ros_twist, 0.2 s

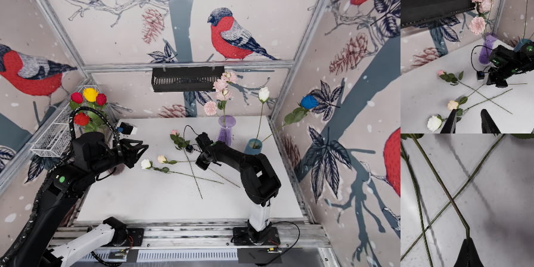R 342 -61 64, 25 30 -92, 86 -51 7, 3. L 248 154 368, 72 -54 -43, -60 -80 -1, 30. Camera -120 -74 871, 64 1 -77, -1 -100 -2

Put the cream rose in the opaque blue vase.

right_twist: {linear: {x: 0.016, y: -0.113, z: 0.161}, angular: {x: 0.10, y: -0.56, z: -0.58}}
right_gripper: {position: 0.000}
left_twist: {linear: {x: 0.000, y: 0.000, z: 0.000}, angular: {x: 0.00, y: 0.00, z: 0.00}}
left_gripper: {position: 0.030}
